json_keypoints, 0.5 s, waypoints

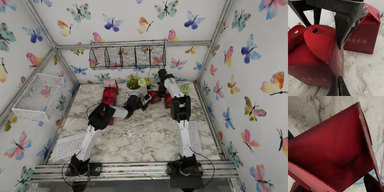R 538 -187 88, 30 15 -94, 95 -11 29, 81. L 473 -110 55, 52 -81 -26, -85 -47 -24, 5. Camera -147 -82 893, 63 2 -78, 0 -100 -3
{"right": {"points": [501.9, -204.3, 200.8, 490.2, -181.2, 73.2, 586.2, -192.0, 102.4]}, "left": {"points": [410.8, -13.0, 86.9, 463.0, -116.1, 52.5, 483.9, -104.5, 58.4]}}

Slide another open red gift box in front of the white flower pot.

{"right": {"points": [514.1, -205.6, 181.3, 489.6, -185.0, 54.9, 588.0, -172.4, 79.1]}, "left": {"points": [406.2, -20.3, 97.4, 461.1, -122.8, 65.6, 481.2, -111.1, 71.7]}}
